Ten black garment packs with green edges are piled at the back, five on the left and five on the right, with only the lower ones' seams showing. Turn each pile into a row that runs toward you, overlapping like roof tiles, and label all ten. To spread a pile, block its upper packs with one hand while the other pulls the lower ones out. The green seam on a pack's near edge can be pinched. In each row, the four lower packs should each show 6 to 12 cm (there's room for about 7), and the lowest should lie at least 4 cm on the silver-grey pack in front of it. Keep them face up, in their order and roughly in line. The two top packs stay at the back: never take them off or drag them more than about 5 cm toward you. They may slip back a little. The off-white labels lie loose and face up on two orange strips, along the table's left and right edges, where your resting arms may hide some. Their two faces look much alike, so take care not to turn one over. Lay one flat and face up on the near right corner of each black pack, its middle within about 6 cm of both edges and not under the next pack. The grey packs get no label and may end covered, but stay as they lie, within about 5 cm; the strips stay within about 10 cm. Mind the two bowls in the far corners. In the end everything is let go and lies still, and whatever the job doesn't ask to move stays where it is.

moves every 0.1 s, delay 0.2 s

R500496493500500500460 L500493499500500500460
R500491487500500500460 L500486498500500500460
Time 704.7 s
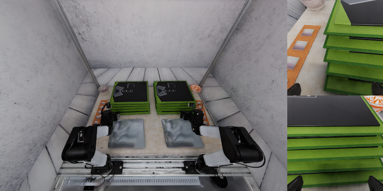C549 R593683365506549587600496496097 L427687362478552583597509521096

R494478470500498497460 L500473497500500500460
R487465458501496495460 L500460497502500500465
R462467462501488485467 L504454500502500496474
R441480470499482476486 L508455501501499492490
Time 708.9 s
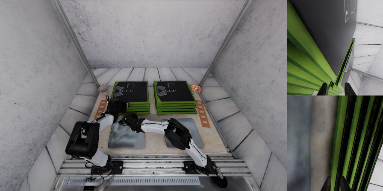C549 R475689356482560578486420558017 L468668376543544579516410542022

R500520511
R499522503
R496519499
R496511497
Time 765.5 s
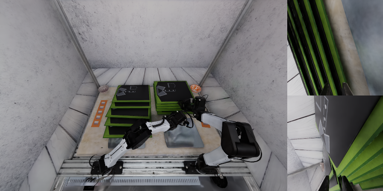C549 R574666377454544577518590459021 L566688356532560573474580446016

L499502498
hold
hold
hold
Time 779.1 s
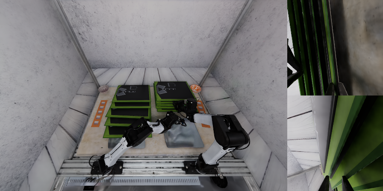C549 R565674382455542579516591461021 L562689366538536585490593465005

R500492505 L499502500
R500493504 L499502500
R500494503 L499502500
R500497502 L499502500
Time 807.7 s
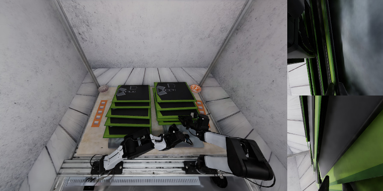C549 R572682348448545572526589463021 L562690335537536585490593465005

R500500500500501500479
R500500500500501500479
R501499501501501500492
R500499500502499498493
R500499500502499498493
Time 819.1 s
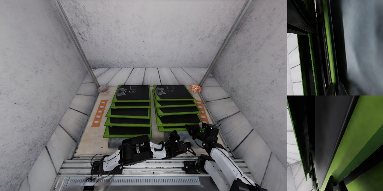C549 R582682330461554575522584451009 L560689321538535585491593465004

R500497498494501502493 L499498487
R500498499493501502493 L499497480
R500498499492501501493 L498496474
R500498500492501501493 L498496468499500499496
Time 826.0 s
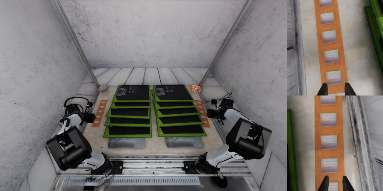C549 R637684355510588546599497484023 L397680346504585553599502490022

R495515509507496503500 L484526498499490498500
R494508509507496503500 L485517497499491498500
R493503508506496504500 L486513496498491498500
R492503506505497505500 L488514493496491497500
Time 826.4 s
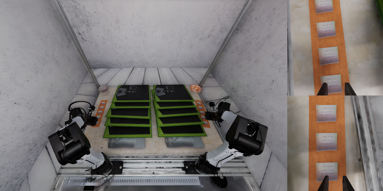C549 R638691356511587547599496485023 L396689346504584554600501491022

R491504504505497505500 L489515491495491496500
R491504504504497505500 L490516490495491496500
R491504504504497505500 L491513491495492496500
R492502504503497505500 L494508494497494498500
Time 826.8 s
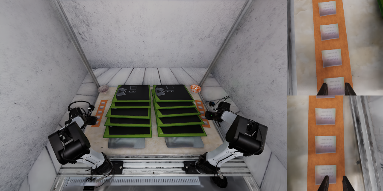C549 R639691357512587549599495485023 L395690346503584554600501493022

R493501503503497504500 L496504497498496500500
R495500502502498503500 L498502498
R497500500 L499502498
hold
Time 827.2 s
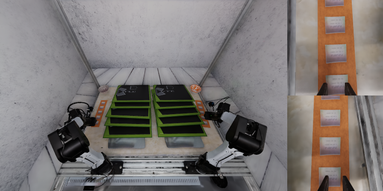C549 R637692358507585551599499487023 L394692345503585552600498499022

hold
hold
hold
hold
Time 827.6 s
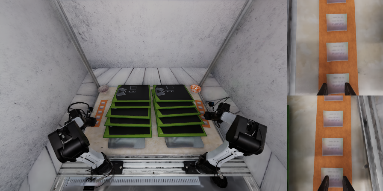C549 R636692358506585552599501488023 L393693344502586551600498500022

R500500499499500500534 L500499501500501500534
R500500499499500500534 L500499501500501500534
R500500499499501500519 L500499501500501500519
hold
hold
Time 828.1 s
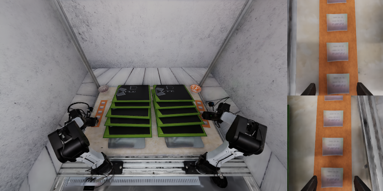C549 R636692358506585552599500488056 L393693344501586551600498500056

hold
hold
R498504503
R496507506
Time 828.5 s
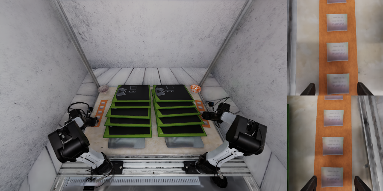C549 R636692358506585552599501488057 L393693344501586551600498500056

R497512506 L502505502500499500500
R497516506 L505511503
R498518500499501500500 L504517502
R497519494497501501500 L504521500
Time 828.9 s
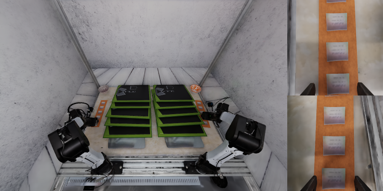C549 R636694358505586550599501488057 L393693344502586551600498499056

R495520489494501502500 L506525491496497498500
R494522484492501503500 L508525484492496496500
R492526480490502504500 L508523482490496496500
R491530477488502505500 L510528477488496495500
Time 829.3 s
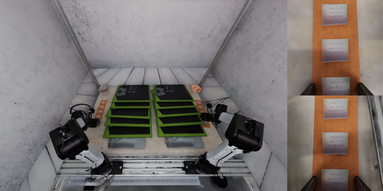C549 R635697357505587549599501487057 L394698344502586550600498499056

R490530477488501505500 L511527477488496495500
R490529477488501505500 L511527477488496494500
R490529478488501505500 L511527477488496494500
R490529478488501505500 L511527477488496494500
R490529478488501505500 L511527478488497494500
R490529478488501505500 L511526478489497495500
R490529477488501505500 L511526478489497495500
R490529478488501505500 L511526478489497495500
R490529478488501505477 L512527478488497494477
R489529478488501505477 L512527478488497494477
R488529478489501506487 L514526478489497493487
R485529477488500506493 L515526478489497493493
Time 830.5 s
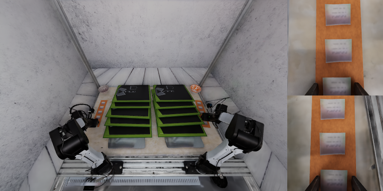C549 R636697357507587549599500487045 L393698344500587550600499500044

R485529477488500506493 L515526478489498493493
R486528477488501506493 L515526478489498493493
R486528477488501506490 L516526478489498493490
R486528477488501506490 L515526478489497493490
R488522482491500505490 L513520483491498494490
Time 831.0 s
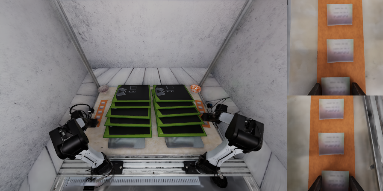C549 R636698357507587549599500486042 L393698344500587550600500501041

R490516487493500504490 L510514488494499495490
R493505493497499503490 L507498494497500497490
R496494499500499501490 L504482499500501498490
R496480499 L510461497
R496466498 L516441497
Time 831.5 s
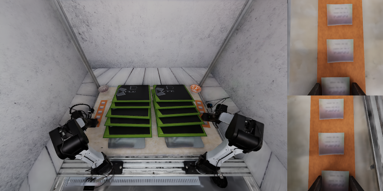C549 R636698357507587549599500486042 L393698343501587549600498501041

R494453496 L537429493
R494443497502498500490 L559432488500500499490
R489445490 L580458477496498497490
R484453483500497501490 L587481471494496496490
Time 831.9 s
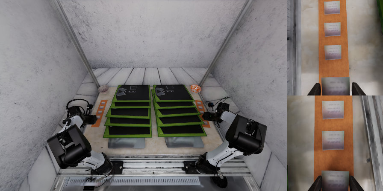C549 R636689356506588548599501486042 L401678344501585553600501497041

R478462474499496501490 L587501466492493496490
R475467471499495501490 L583510465492490497490
R473474467499494500490 L578508469493488499490
R470484463498493501490 L574506472495486500490
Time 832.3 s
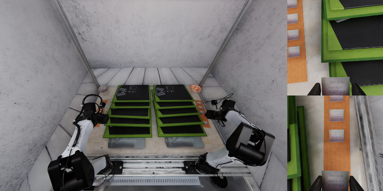C549 R633678351506588548599500487042 L429671339506586550599500490041

R468494460497493502490 L571505474496485500490
R468498460497493502490 L569505475497483501490
R468498461498493501490 L567503478499482501490
R468498462499493501490 L568499483501482501490
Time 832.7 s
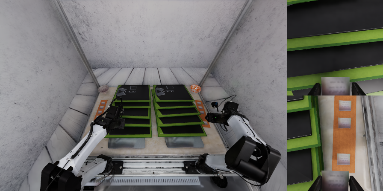C549 R625672340505589546600500490042 L460672329508589544599499485041

R469500463499493501490 L569495487503482500490
R470504463499493501490 L571494487503483500490
R474517472499494501490 L562507491503484500490
R477528479499494502490 L552521494503485500490
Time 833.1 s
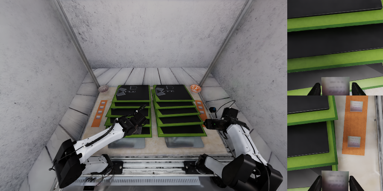C549 R617672328503589545600499495042 L488674321504591541599501488041

R485532491499496502490 L524531500503487501490
R493527503502497500490 L508531507505489500490
R498516512505498499490 L499520511506492498490
R500512513506498499490 L496517510506494499490
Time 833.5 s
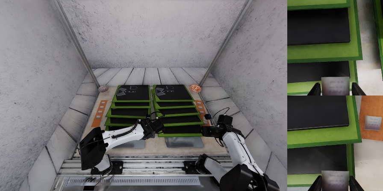C549 R610682319499592540600501498042 L506682317499592539600503495041

R501505511505499499490 L495511509505495500490
R500501509505499499490 L494507508504496501490
R500498508504499499490 L493503507504496501490
R499499506503499500490 L491503505503496502490
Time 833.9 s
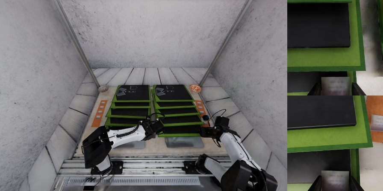C549 R610686321500591542600500500042 L507686318501591541600500497041

R498499504 L490503504503496502490
R498499504 L490503504503496502490
R498499503 L491502504503497502490
R498500502 L495500503502498501490
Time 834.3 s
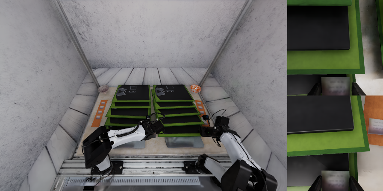C549 R611686322500590543600500500042 L506687319500591542600501499041

L498499502
hold
hold
hold
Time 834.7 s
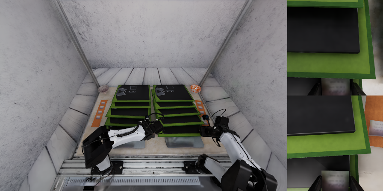C549 R610686322500590544600500501042 L505687320498590544600502501041

hold
R500499500500500500516 L500499500500500500516
R500499500500500500516 L500499500500500500516
R500499500500500500512 L500499499500500500512
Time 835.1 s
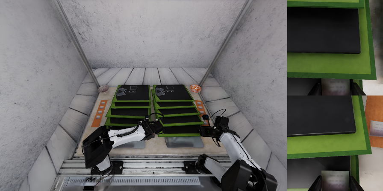C549 R610686322499590544600500501045 L505687320498590544600502501044

hold
hold
hold
R500495500 L500494500
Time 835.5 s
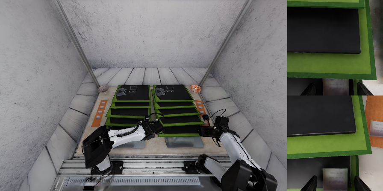C549 R610686322499590544600500501056 L505687320498590544600502501056

R500490500 L500490500
R500491500 L500490500
R501490501 L502490501
R502492502 L504490502
R502493502 L504491502
R502492502 L504491502
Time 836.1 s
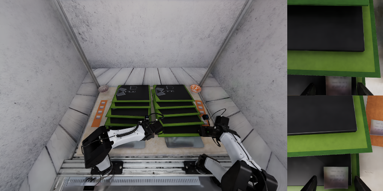C549 R610685322499590543600501501056 L504687319497590543600503501056

R502492503 L504492502
R502494502 L504493502
R501497501 L503495501
L501498500
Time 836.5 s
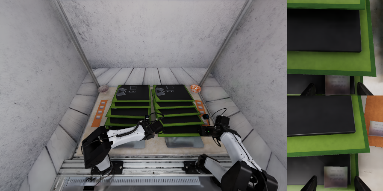C549 R610684322499590544600500501056 L505685320498590544600502501056

hold
hold
hold
hold
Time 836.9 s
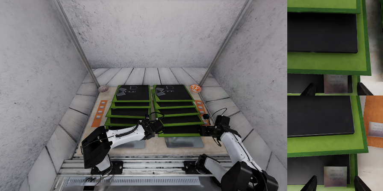C549 R610684322499590544600501501056 L505685320498590544600502501056

L500493498
L500486496
R499493499 L490471497
R499485497 L479460498
R500475497 L453469508501500501500
R500471496 L431484518
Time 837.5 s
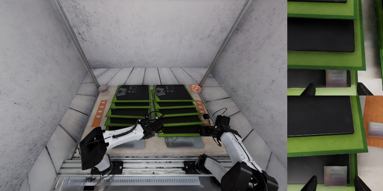C549 R610683322499590544600500501056 L504679319499589545600500502056

R504477504498501501500 L415502523499502504500
R507485511497501501500 L416512522498505505500
R511496520497502502500 L426511523498509503500
R514503525498502502500 L433508526499512501500
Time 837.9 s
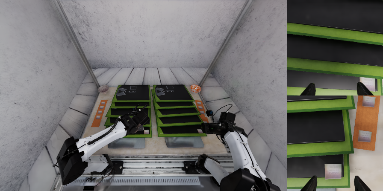C549 R611672324501588547600499500056 L480670326496588548599499510056

R516505528499503501500 L436507529500513500500
R518503533502503500500 L437507529501514499500
R519500536503504499500 L438507531501515499500
R520500538504504499500 L438506532502516498500
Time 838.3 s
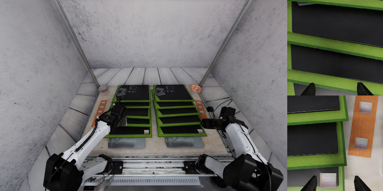C549 R615672332499590544600501499056 L448671336492588546599502515056

R520500538504504499500 L439506535503516498500
R521501537503504499500 L439501541505516498500
R520502537503504499500 L438501544508516498500
R520502537503504499500 L436506545508515499500
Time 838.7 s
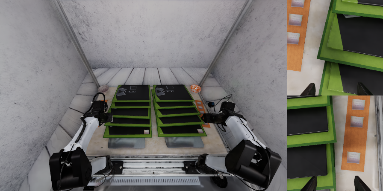C549 R620672342501589546600501497056 L425673341492590543599502515056

R520504536503504498500 L443527539508514499500
R520505536502504498500 L451545536508513499500
R520510535502504498500 L468553529507512498500
R519513535502504498500 L478551526508511499500
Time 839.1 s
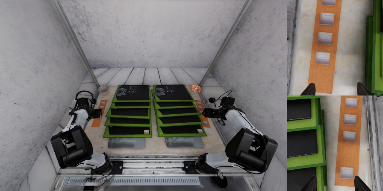C549 R626671352502587549600501494056 L402678351494589545599501511056

R518520532502504498500 L490536522509509500500
R517524531501504498500 L498528517509508500500
R516529528501504498500 L503524509506506498500
R515531526502503498500 L506525504503505497500
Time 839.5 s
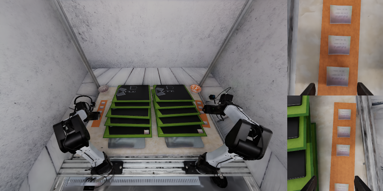C549 R631675362503587550600502491056 L393694356496588547600501506056

R513534523502503498500 L509529495498504494500
R513535521502503497500 L512532487494504493500
R511533518502503498500 L513532483493503492500
R510531515502502498500 L514532480491503492500
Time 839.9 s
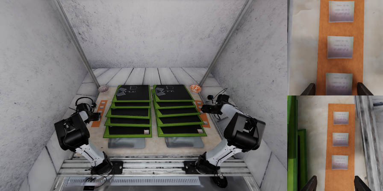C549 R634683368503586550599502490056 L393698356497588547600501505056

R507523509501502498500 L514532481491503492500
R505517505 L514532481491503492500
R503513501 L514531481491503492500
R502513500 L514531481491503492500
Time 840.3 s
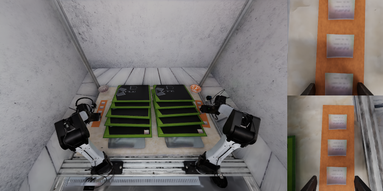C549 R636689372505585553599501489056 L393698356498588547600500505056

R502514499 L514531481491503493500
R502514498 L514531481492503493500
R501514497 L514531481492503493500
R500511497 L514532481491503492500
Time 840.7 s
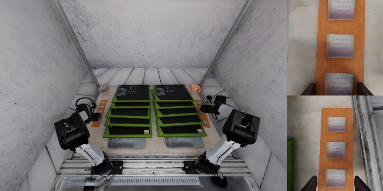C549 R637689373506584553599501489056 L393698356498588547600500505056

R499507498 L514532481491503492500
R500502499 L514532481491503492500
L514532481491503493500
L514532481491503493500
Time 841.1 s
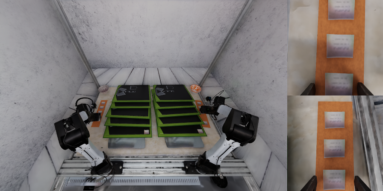C549 R637692372506585551599500487056 L393698356498588547600500505056

R498505500 L514531481491503493500
R497510501 L514532481491503493500
R497514501 L514532481491503493500
R498516501 L514532481491503493500
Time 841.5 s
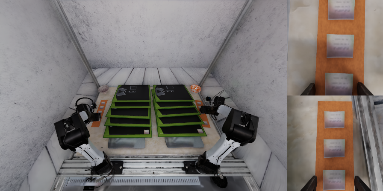C549 R637693372507585552599500487056 L393698356498588547600500505056

R498517495497500501500 L514531481491503493500
R498518490495500502500 L514532481491503493500
R496520485492500503500 L514532481491503493500
R494526479489500504500 L514532481491503493500
